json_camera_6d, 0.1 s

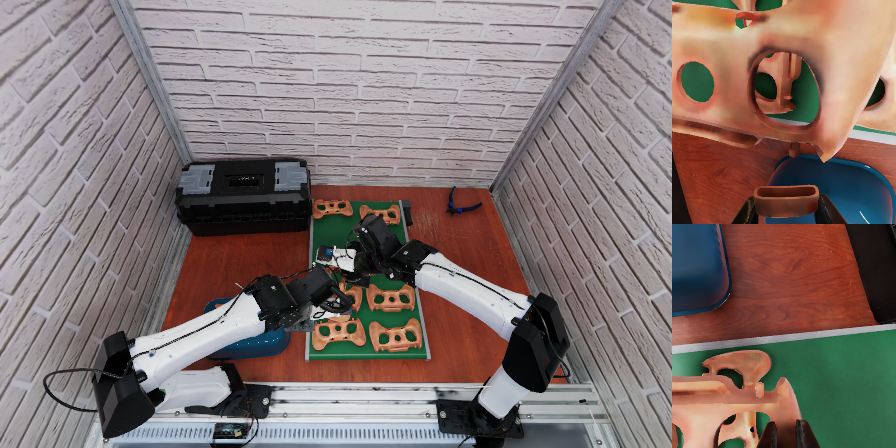R 7 114 817, -61 21 77, 14 -92 36, 12. L -73 202 778, 8 22 97, 1 98 -22, 29. Camera 900, 4 -60 -80
{"right": {"position": [0.007, 0.114, 0.817], "rotation": [-0.781, -0.327, -0.532, 0.139, -0.922, 0.362], "gripper": 0.012}, "left": {"position": [-0.073, 0.202, 0.778], "rotation": [0.997, -0.023, -0.079, 0.005, 0.976, -0.219], "gripper": 0.029}}

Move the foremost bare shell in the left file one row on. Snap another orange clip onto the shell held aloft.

{"right": {"position": [0.007, 0.115, 0.818], "rotation": [-0.784, -0.309, -0.539, 0.123, -0.928, 0.353], "gripper": 0.000}, "left": {"position": [-0.060, 0.204, 0.776], "rotation": [0.989, -0.052, -0.138, 0.017, 0.970, -0.243], "gripper": 0.000}}
